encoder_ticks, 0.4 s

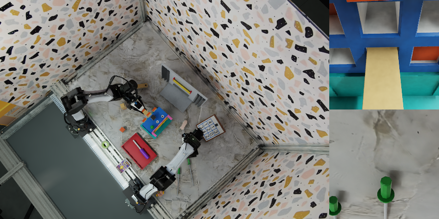R joints 8 125 103 -84 19 -50, 359 -313 77, -21 -36 -91, 87 -50 -1, 35. L joints -15 102 52 -2 56 47, 332 76 103, 13 -89 -44, -99 -14 -2, 26. Camera 289 -169 1508, 10 12 -99, 76 -65 0
2137,3474,3215,1088,2261,1484,35,1878,3209,2636,2026,2683,2583,26

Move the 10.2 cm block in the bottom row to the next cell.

2137,3474,3215,1088,2261,1484,36,1856,3233,2648,2073,2682,2551,0
